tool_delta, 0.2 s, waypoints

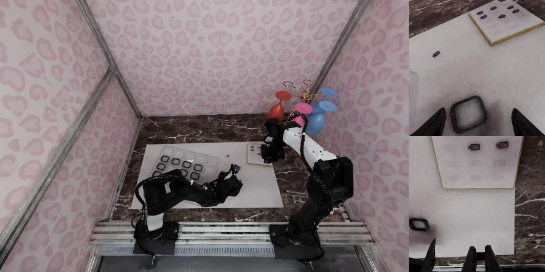R 273 767 415, -9 100 -4, 98 8 -17, 12. L 105 845 365, 42 58 70, 83 8 -56, 75. Camera 887, -4 79 61, 100 5 0

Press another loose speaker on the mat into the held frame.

R500500500500500500488 L511491498519516476501
